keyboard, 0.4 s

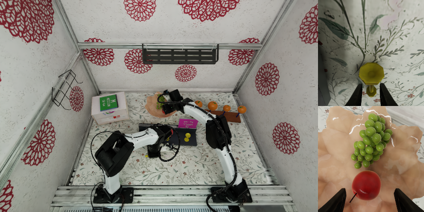R 68 813 648, -32 78 54, 86 0 51, 74. L -38 865 327, -13 99 -1, 17 2 -98, 26. Camera 894, 0 78 63, 100 0 0

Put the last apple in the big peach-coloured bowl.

R> r9 s2 L> f4 x1
